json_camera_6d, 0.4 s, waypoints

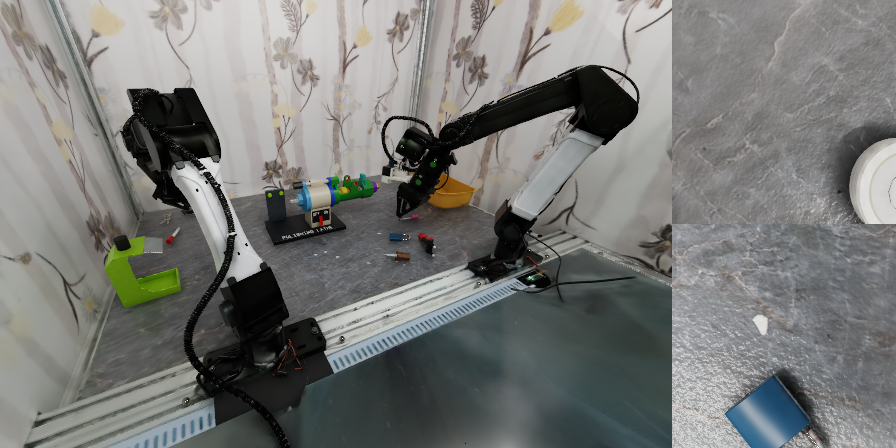R 192 -36 777, -32 70 63, 68 -29 67, 27. L -422 -51 793, 6 54 84, 100 -1 -6, 28. Camera 430, 0 -88 -48
{"right": {"position": [0.192, -0.036, 0.777], "rotation": [-0.657, -0.648, 0.386, 0.682, -0.292, 0.670], "gripper": 0.027}, "left": {"position": [-0.422, -0.051, 0.793], "rotation": [0.024, -0.844, 0.535, 0.998, -0.013, -0.064], "gripper": 0.028}}

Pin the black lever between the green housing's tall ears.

{"right": {"position": [0.202, -0.039, 0.782], "rotation": [-0.625, -0.644, 0.441, 0.740, -0.309, 0.597], "gripper": 0.028}, "left": {"position": [-0.434, -0.050, 0.780], "rotation": [0.001, -0.847, 0.531, 1.000, -0.014, -0.025], "gripper": 0.028}}
